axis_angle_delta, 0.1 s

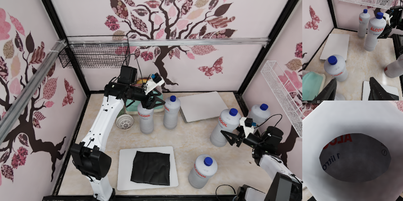R 303 -276 212, 69 72 -11, 72 -69 -3, 76. L 366 54 365, 21 -85 -49, -96 -26 4, 53. Camera -128 87 918, 66 1 -75, -1 -100 -2

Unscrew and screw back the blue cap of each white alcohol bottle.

right position: -0.9 -3.1 -0.8; rotation: 0.04 0.00 -1.00 9.0; gripper: 3.6
left position: -0.1 0.2 0.3; rotation: 0.60 -0.57 0.56 1.8; gripper: 5.4
